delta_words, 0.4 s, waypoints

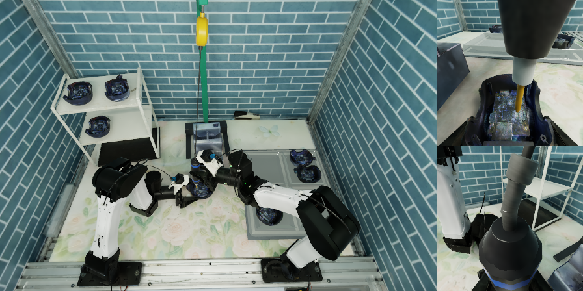R -77 691 440, -91 22 36, 36 -1 93, 33. L -86 866 451, 97 17 19, 19 0 -98, 76. Camera 896, 1 78 62, 100 -1 0

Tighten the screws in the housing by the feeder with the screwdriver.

R left 4 down 11 near 3 tipaway 1 tipleft 1 close 12 L right 0 tipaway 0 close 12
